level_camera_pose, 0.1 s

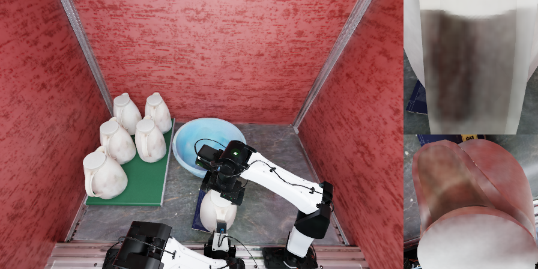R 85 639 284, -5 100 -2, 92 4 -39, 89. L 84 755 186, 5 56 83, 100 -1 -5, 23. Camera 867, 2 74 67, 100 -3 0
R521660321495600498592504461089 L521689297505556583600499495023

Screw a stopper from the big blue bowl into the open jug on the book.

R523660322499600501596501472090 L521689297505556583600499495000
